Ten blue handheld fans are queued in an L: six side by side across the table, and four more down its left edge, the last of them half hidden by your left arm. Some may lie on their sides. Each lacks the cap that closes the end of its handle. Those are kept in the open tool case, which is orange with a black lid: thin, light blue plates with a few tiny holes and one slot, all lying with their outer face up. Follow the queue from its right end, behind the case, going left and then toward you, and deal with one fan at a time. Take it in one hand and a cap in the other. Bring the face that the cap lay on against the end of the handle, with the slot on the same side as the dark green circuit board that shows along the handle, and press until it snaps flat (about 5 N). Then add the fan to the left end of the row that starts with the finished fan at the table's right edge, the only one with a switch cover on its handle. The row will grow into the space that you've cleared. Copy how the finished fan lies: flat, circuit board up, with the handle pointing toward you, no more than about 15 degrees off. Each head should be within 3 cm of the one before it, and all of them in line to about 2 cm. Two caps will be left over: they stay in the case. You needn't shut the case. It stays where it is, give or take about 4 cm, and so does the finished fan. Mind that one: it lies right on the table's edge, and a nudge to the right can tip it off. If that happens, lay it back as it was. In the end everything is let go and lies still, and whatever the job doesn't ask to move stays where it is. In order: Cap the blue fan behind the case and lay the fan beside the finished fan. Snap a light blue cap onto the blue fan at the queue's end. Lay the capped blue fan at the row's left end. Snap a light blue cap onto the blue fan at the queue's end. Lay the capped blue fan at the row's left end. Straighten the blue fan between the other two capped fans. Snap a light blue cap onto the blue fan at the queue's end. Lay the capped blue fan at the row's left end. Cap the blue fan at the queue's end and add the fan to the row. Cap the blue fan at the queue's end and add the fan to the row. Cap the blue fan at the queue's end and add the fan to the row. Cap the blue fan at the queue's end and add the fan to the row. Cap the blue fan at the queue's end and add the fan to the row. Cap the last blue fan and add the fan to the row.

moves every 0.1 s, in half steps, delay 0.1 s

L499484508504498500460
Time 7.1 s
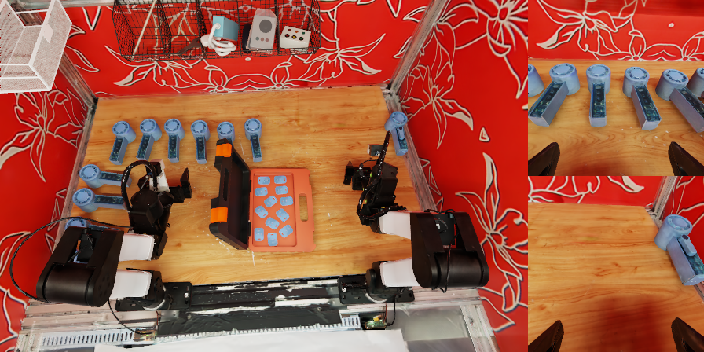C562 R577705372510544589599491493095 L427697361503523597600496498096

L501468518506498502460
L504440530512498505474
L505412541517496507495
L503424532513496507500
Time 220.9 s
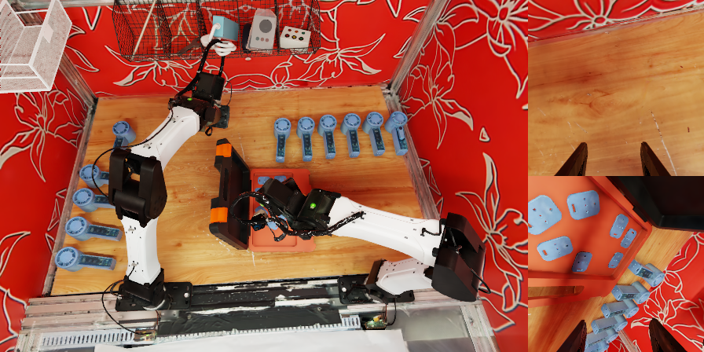C562 R512689339491578562447443563054 L457693408500581558599509488048

R503524490469494490500 L421506462486512503500
R503526488469494490500 L421508460486512501500
R505526488467494489500 L423508460486512501500
R503526488469492490500 L425508458486512499500
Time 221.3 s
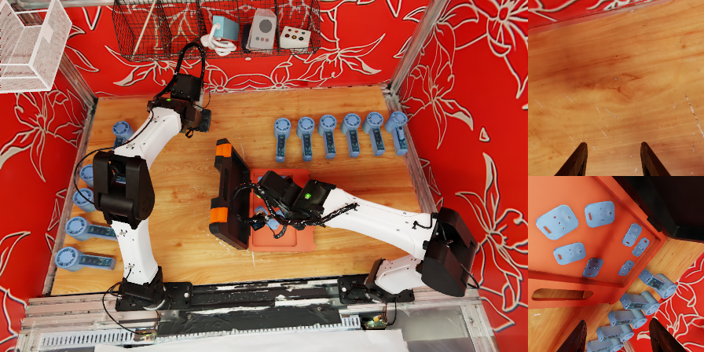C562 R512692339492585552444453568054 L442695404498585553599511487048

R503526486467492489500 L425508458488512497500
R503526484467492489500 L425510456488512495500
R503526484467494489500 L429510456488512495500
R505526484467494489500 L429508460490512493500
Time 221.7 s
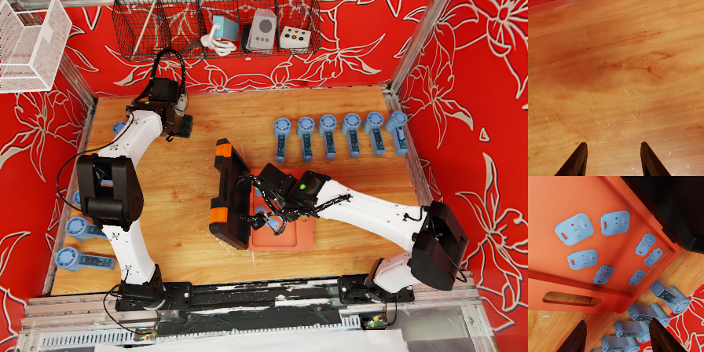C562 R511695338494591541441463572054 L428698400498588547598510486048

R505528482467494491500 L431508460493512491500
R505528482467496491500 L431508460493510491500
R506530480467496491500 L431504462497510490500
R504530480465496491500 L430502466499508488500
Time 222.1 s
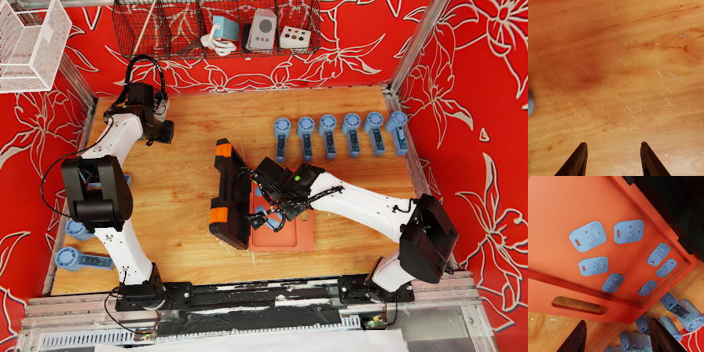C562 R511698337495595530439474575054 L415701396499590543599508486048

R506530480464496493500 L432500469501508488500
R506532480464496493500 L430492476505508488500
R504532480466496493500 L429488480507508489500
R502534480466496495500 L431486485509508489500
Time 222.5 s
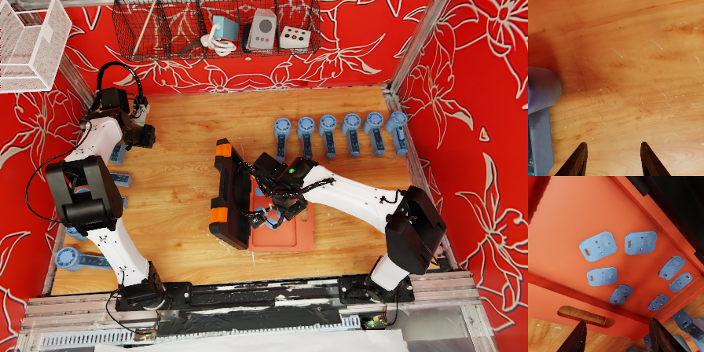C562 R511702336496598518438484577054 L400702392501591542599505488048

R501536484470498496500 L431482491513506489500
R505538486474500496500 L432478501517504489500
R505536488478500494500 L435474509519504491500
R503526490482500497500 L457476513517506491500
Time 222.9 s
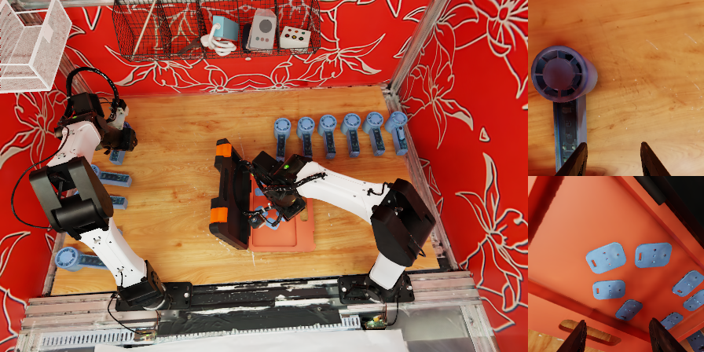C562 R510707335497600508437492577054 L386701390502589545600502491048

R505524490484500497500 L465484517517506493500
R507520490486500497500 L473498518513506493500
R509520491488500495500 L471504518512504495500
R509522489489500493500 L469504516510502495500
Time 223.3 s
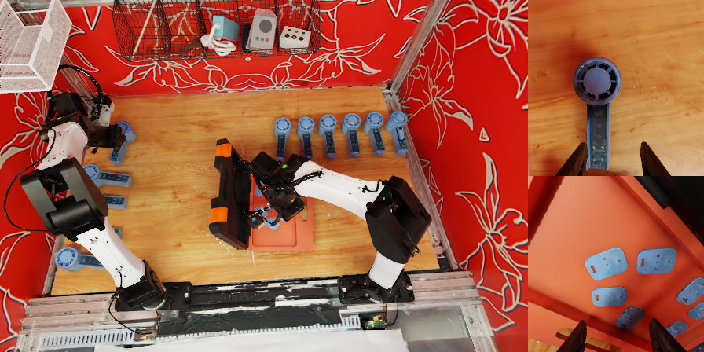C562 R510709335497600506437493577054 L379698391502586551600502493048

R511522489487500493500 L475500514510504497500
R513524487487500493500 L481498515510504497500
R513522487489500493500 L485498515510506497500
R513520487489502493500 L493508511506506494500
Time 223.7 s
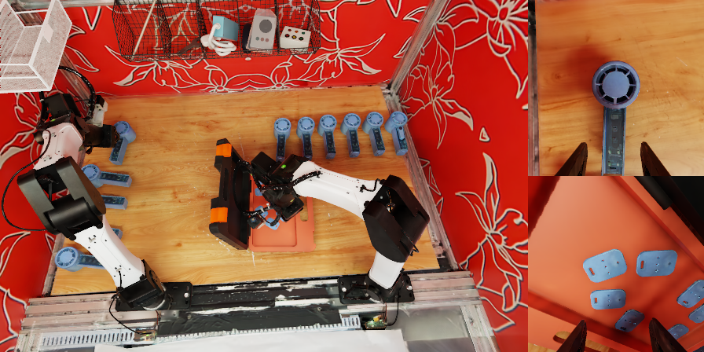C562 R509710335497600506437494577054 L374698392500584554600503495048

R515520485487502493500 L499514508505506492500
R515520485487502493500 L506520506503506492500
R515520483487502493500 L506518504503506492500
R517520483487502493500 L506516504502506494500
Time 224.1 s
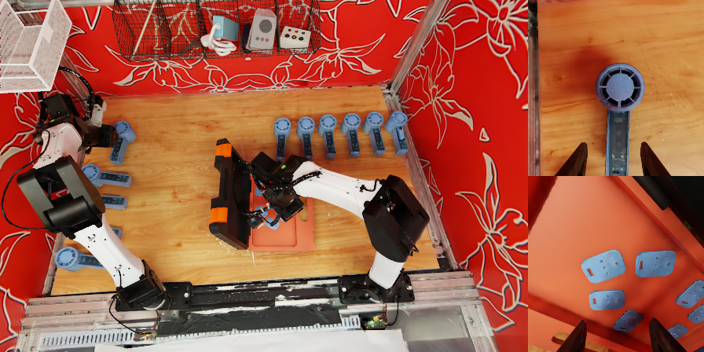C562 R509710335497600506437494577054 L373699393500584554600503495048

R515518485489502493500 L506514502502506494500
R513510489490500495500 L506512502502506494500
R509504493494500496500 L506514500500506494500
R504500494 L508514501500506494500
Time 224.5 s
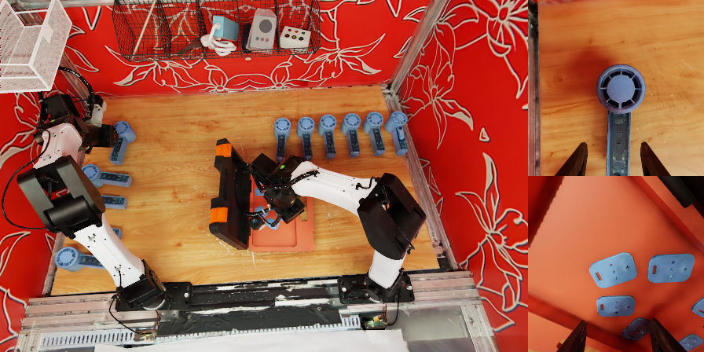C562 R511713334499600501437499578054 L373699394501584555600503495048

L506512498500506494500
L504508498500504496500
R498498502 L502504498
R496498502 L502504498
